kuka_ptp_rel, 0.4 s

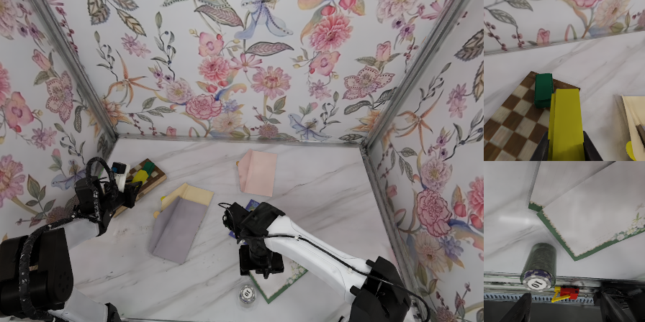R joints 50 96 79 -80 -4 44, 161 -87 124, -14 -5 -99, 11 -99 3, 64. L joints 17 96 42 23 30 14, 435 348 109, 86 -26 -44, -28 -96 2, 27. Camera -41 -37 861, 62 2 -78, 5 -100 1

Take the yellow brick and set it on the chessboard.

R: PTP_REL {A1 4.67, A2 -3.31, A3 -4.55, A4 0.63, A5 0.89, A6 -8.86}
L: PTP_REL {A1 2.85, A2 8.58, A3 4.01, A4 5.45, A5 -1.60, A6 -1.06}
L: GRIP(15.5)
